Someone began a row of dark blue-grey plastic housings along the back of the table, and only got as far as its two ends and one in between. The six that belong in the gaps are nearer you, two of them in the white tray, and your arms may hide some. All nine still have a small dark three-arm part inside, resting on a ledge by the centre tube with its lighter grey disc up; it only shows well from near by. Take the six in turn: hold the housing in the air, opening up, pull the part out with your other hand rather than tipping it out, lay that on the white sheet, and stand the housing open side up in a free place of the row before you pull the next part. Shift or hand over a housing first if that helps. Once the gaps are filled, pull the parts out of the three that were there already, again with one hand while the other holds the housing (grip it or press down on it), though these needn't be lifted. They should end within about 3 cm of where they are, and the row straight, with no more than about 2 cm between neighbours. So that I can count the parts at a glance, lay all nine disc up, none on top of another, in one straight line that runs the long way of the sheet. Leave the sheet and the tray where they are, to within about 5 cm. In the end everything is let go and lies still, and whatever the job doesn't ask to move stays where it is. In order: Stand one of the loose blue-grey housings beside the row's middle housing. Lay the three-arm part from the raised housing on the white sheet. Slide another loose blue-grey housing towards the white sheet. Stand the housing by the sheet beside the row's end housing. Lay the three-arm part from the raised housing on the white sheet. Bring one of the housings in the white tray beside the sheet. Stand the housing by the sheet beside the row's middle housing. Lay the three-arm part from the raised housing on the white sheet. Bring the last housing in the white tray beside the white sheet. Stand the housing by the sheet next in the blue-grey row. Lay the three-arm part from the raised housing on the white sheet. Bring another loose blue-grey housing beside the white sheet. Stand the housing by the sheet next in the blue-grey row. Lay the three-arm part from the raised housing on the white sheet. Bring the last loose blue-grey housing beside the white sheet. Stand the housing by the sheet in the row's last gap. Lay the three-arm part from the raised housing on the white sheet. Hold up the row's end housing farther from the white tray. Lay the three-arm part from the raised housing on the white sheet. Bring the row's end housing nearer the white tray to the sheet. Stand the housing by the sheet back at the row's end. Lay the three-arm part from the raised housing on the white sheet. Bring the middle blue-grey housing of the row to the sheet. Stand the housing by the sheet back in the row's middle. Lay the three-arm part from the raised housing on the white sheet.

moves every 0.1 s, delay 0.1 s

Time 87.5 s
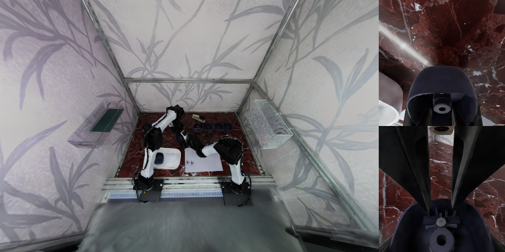C550 R487692380430531565568500573084 L483685384511599490569500573022

R501503499
R501503499 L501501501
R501503499 L502503502501499500500
R501503499 L503507502
R501503499 L504511502
R501503499 L504516500
R501503499 L504519498
R501503499 L502518498
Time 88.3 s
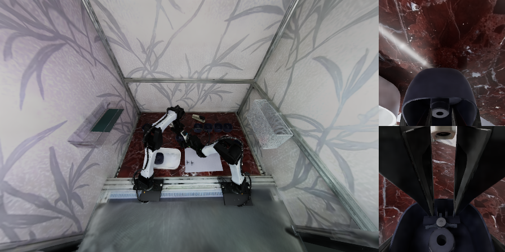C550 R487692380430530565568500573084 L483688384511599490569500573022

R501503499 L502516499
R501503500 L501512500
R500502500 L502509500
L501505500501500499500
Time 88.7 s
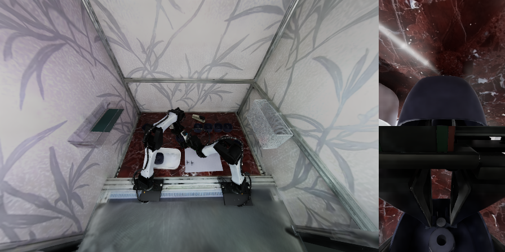C550 R487692380430531565568500573084 L483693383510599489569501573022

L501503499
L501502499
hold
hold
